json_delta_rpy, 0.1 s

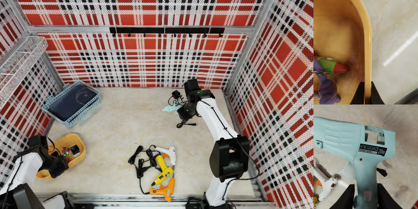R 405 -217 175, 33 12 -94, 59 -80 11, 34. L 183 364 53, 20 -10 -97, -76 -65 -9, 5. Camera -116 -71 894, 64 -1 -77, 0 -100 1

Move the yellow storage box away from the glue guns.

{"right": {"position": {"x": 8.4, "y": -9.4, "z": -2.4}, "rotation": {"roll": 0.2, "pitch": -0.4, "yaw": -1.2}, "grip": 0.00}, "left": {"position": {"x": 0.1, "y": -0.3, "z": -1.5}, "grip": 0.00}}
